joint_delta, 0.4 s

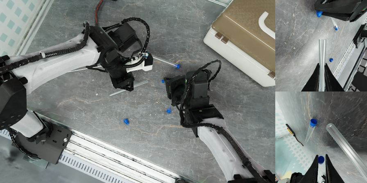R joints 31 104 49 5 -18 87, 343 -45 42, 39 56 -73, -61 -43 -66, 14. L joints -27 107 73 -56 34 17, 263 72 80, -24 -50 -83, -62 -58 53, 13. Camera 155 -5 751, 15 7 -99, 39 -92 0

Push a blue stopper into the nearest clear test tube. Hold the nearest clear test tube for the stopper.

R505480466634439470486 L504516521498514476487
